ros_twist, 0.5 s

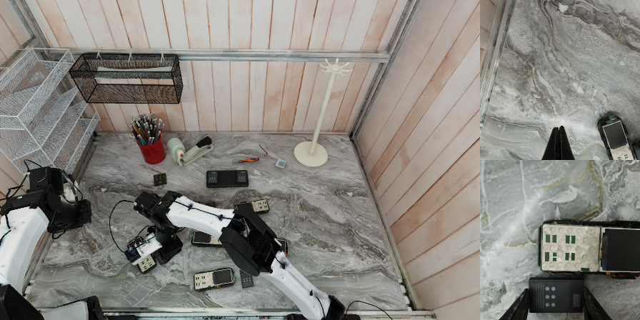R 205 168 24, -21 29 -93, 78 63 2, 53. L 262 384 140, 35 11 -93, 29 -96 0, 0. Camera -120 -73 870, 64 -1 -77, -1 -100 0

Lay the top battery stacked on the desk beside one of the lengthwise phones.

right_twist: {linear: {x: -0.004, y: 0.002, z: 0.000}, angular: {x: 0.01, y: 0.00, z: 0.01}}
right_gripper: {position: 0.048}
left_twist: {linear: {x: 0.000, y: 0.000, z: 0.000}, angular: {x: 0.00, y: 0.00, z: 0.00}}
left_gripper: {position: 0.000}
